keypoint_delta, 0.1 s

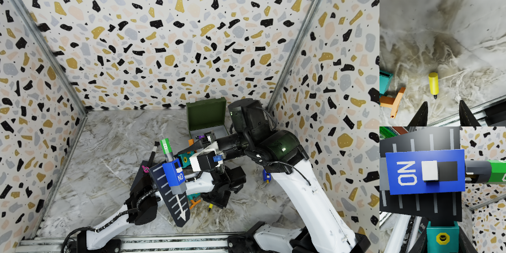R -11 435 253, -93 36 -8, -29 -60 75, 34. L 107 826 277, 5 100 -2, 90 -6 -44, 36. Camera 884, 0 77 64, 100 0 0

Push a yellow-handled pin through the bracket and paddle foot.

R500500500490480526510520475 L500526498485503504484496503
